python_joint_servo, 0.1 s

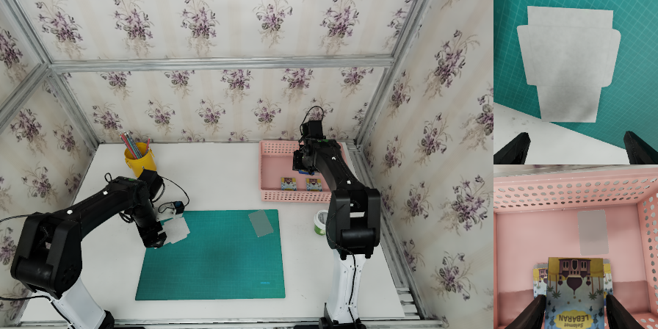R joints 2 120 102 -43 7 9, 517 -296 123, 49 -8 -87, -14 -99 2, 56. L joints -16 102 69 -59 1 46, 296 221 54, -2 -1 -100, -87 -49 2, 86. Camera -115 -77 881, 64 0 -76, -1 -100 0
right.servo_j([0.030, 2.089, 1.776, -0.757, 0.114, 0.153])
right.gripper.move(0.056)
left.servo_j([-0.273, 1.775, 1.210, -1.022, 0.015, 0.799])
left.gripper.move(0.086)

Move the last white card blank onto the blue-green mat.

right.servo_j([-0.034, 2.140, 1.878, -0.743, 0.035, 0.061])
right.gripper.move(0.052)
left.servo_j([-0.274, 1.778, 1.215, -1.026, 0.007, 0.797])
left.gripper.move(0.087)
